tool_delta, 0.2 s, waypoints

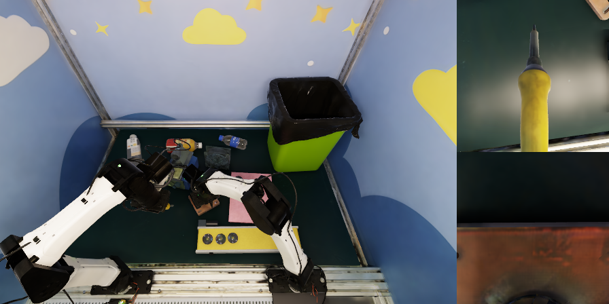R -96 855 430, -12 97 21, 85 -1 53, 61. L -225 666 308, 3 99 14, 98 0 -17, 14. Camera 879, 1 77 64, 100 -1 0

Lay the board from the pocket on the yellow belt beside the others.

R502499499501500500501 L500500500500500500486
